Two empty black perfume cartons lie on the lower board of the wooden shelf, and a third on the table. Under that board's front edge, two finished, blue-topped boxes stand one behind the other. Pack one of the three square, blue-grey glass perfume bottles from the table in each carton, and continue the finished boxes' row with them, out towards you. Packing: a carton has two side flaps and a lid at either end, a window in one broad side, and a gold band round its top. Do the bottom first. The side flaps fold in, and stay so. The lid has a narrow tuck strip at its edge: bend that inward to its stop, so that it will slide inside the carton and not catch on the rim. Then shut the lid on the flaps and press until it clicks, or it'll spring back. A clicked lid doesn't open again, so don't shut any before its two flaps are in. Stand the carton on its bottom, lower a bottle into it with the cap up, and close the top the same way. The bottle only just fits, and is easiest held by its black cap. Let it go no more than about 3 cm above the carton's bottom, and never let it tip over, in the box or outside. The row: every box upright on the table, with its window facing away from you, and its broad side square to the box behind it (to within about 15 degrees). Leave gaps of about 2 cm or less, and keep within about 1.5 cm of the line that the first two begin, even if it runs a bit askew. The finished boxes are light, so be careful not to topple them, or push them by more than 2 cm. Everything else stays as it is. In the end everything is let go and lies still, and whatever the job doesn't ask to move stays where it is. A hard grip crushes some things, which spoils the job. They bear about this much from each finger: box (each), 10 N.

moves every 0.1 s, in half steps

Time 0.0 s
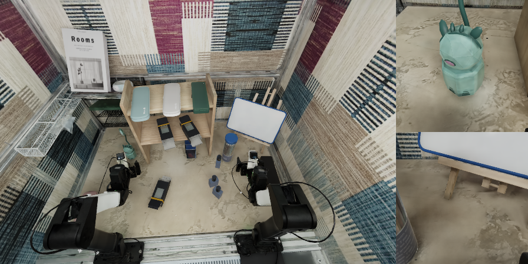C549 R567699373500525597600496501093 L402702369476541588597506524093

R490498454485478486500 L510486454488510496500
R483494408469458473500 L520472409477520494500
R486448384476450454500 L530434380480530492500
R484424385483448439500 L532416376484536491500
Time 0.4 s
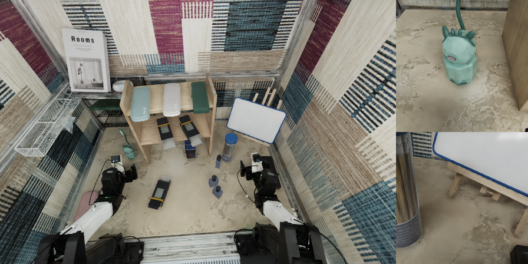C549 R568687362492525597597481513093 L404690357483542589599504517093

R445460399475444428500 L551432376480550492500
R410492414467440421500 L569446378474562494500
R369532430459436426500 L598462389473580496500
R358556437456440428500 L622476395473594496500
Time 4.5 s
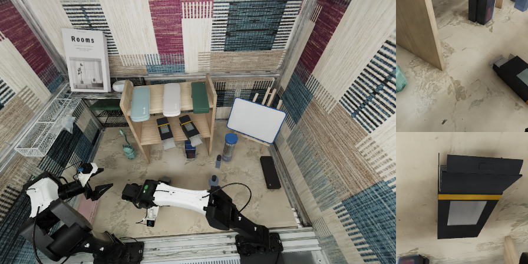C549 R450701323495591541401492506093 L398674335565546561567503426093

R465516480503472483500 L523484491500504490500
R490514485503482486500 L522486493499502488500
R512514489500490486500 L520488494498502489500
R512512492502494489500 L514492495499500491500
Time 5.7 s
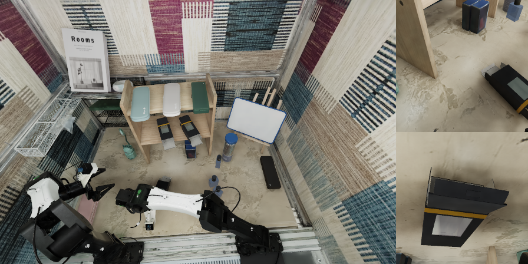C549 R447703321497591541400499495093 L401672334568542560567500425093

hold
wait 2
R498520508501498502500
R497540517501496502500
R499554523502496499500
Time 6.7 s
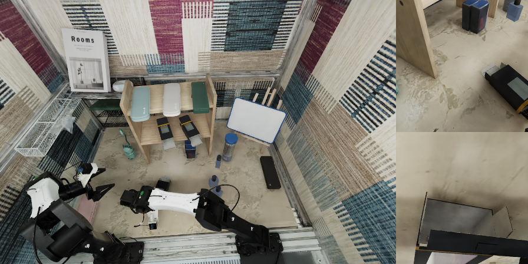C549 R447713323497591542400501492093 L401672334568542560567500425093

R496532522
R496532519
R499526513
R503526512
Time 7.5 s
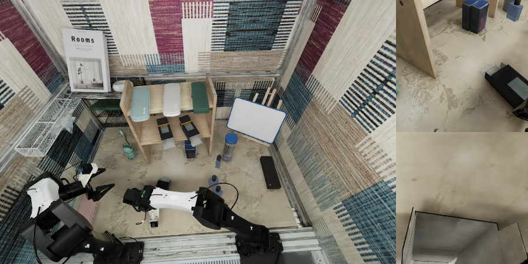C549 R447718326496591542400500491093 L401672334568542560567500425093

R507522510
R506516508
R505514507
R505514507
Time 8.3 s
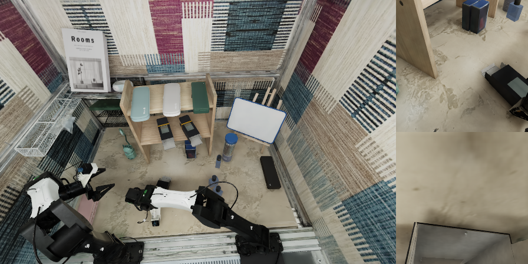C549 R448721328497591542400501492093 L401672334568542560567500425093

hold
hold
hold
hold
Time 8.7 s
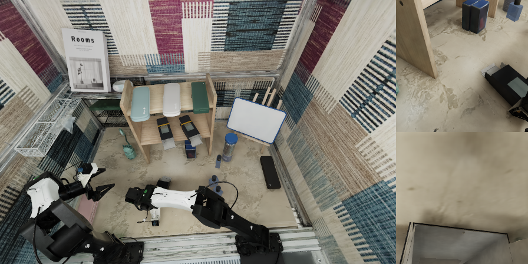C549 R447721328497591542400500492093 L401672334568542560567500425093

hold
R506500498499510496495
R512500497497520492495
R512498497498528494495
R513494498499532496495
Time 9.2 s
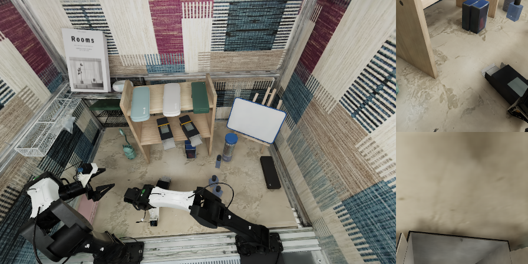C549 R447722327501591541400502499086 L401672334568542560567500425093

R510490500502534499495
R502488503502536503495
R502490503504528502495
R508492502502518499495
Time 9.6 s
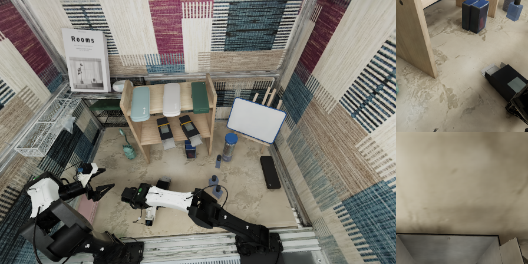C549 R447722328505592540401500513079 L401672334568542560566500425093

R513492501502512496500
R508490502503508498500
R505490504504506499500
R504490502
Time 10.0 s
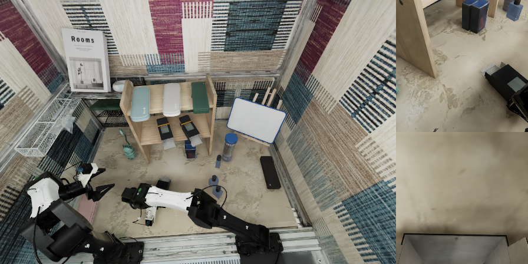C549 R448722328508591540401501516077 L401672334568542560566500425093

R502492503
R501492502
R498494501
hold
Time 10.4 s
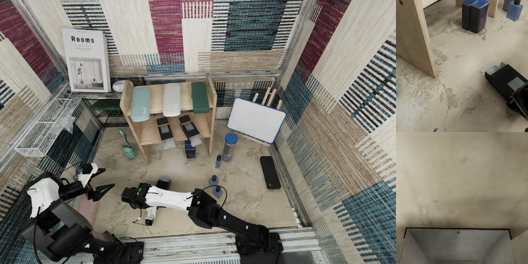C549 R448721328508591541402501517077 L401672334568542560566500425093

hold
hold
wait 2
R499500498498498501495
R499500498498498501495
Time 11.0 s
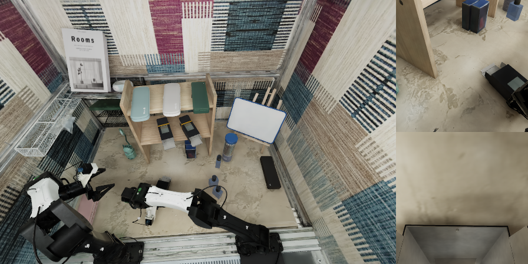C549 R448721328508591541402501517074 L401672334568542560566500425093

R499502498498498501495
R499502498498498501495
R499502498498498501495
R499500498498498501495
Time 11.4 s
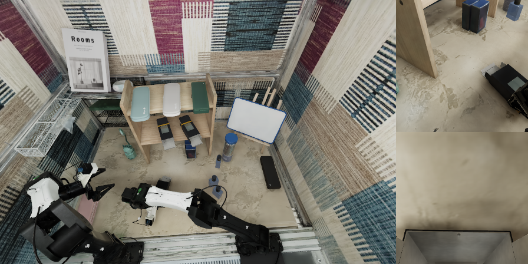C549 R448721328508591541401502517066 L401672334568542560566500425093

R498496497498500501495
R497494499498500501495
R499492498498500501495
R497492499
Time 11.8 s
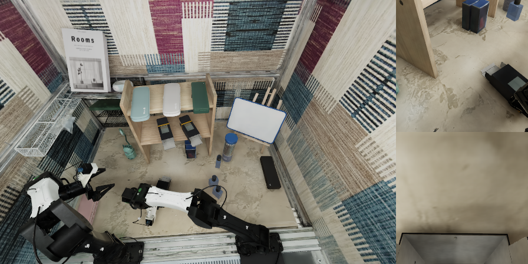C549 R448722328508591541401502517062 L401672334568542560566500425093

R497492499
R498492501
R517448500502490499500
R536406500499478496500
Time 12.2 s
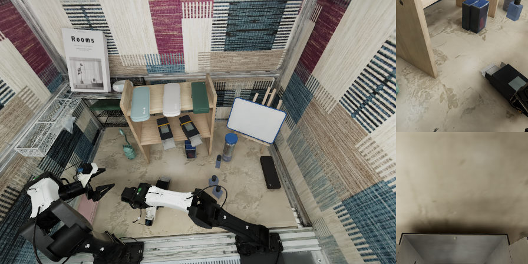C549 R449720328508591540401503514061 L401672334568542560566500425093

R537360501501474504500
R523322509501474519500
R526342514497506541500
R539386514490536553500
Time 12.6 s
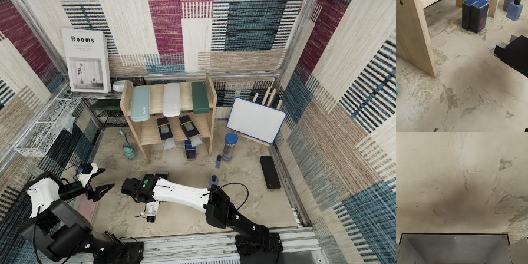C549 R453696327495592539401491507061 L401672334568542560566500425093

R546440517481566561500
R531466520478584571500
R514472520478592578500
R505466518479596582500
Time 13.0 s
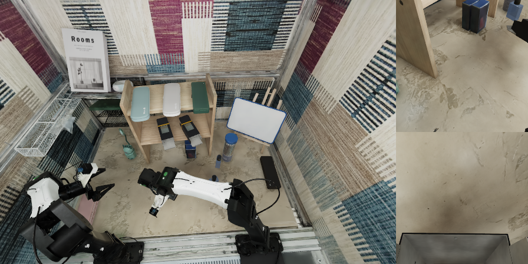C549 R464691328486593534415471543061 L401672334568542560566500425093

R504456519479598587500
R505450521479600590500
R505450518476600592500
R504450517471600592500
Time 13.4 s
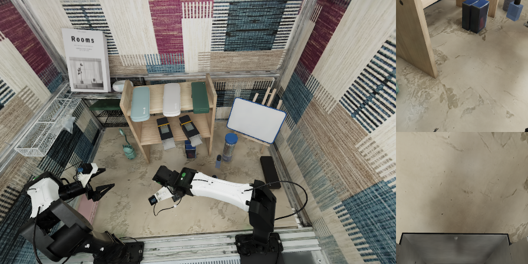C549 R470688329471589535457455578061 L401672334568542560566500425093

R502450518465596594500
R503448522459592596500
R505444525456588598500 L527504486499522527500
R506440527454584599500 L553508471497542553500
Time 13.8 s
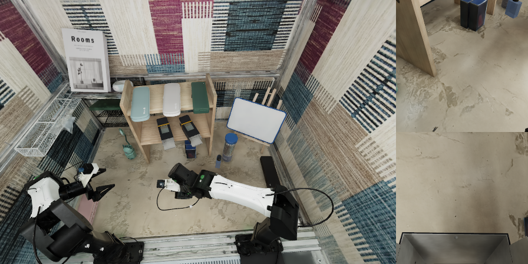C549 R477685330455582536512466593061 L403673334569546556563502422093

R505436525454582599500 L576502462501558572500
R507436524452580600500 L579494456507560580500
R507436522452578600500 L570492464510558583500
R509436520451576602500 L561494473512556584500
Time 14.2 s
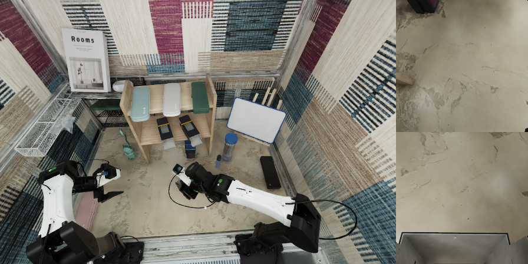C549 R483683331441571539556500583061 L419671328563569535525525406093

R508430519446570602500 L566490484526548584500
R508426519444566606500 L571484490540540584500
R515422521441558608500 L580474489561524572500
R519420521439550610500 L583472490576510557500
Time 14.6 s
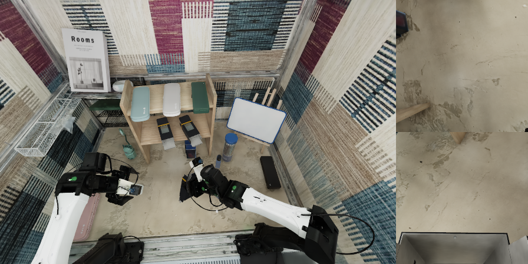C549 R489679331430556543571547553061 L437668321544583535478547415093

R523418523439544610500 L596466492584502530500
R525414522441540608500 L615448501591498508500
R528416520442538610500 L624434504586490473500
R531416517442536610500 L633426506578484447500
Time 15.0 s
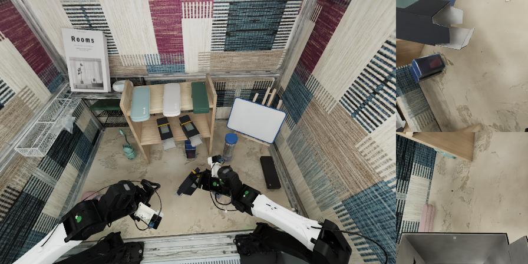C549 R495675334421538548550586514061 L459666310550568554456573448093

R535426515438536608500 L622416504563478418500
R535432512436536605500 L619402496555478399500
R523438509458524580500 L610422497544486405500
R510442508478514556500 L601440499537492416500
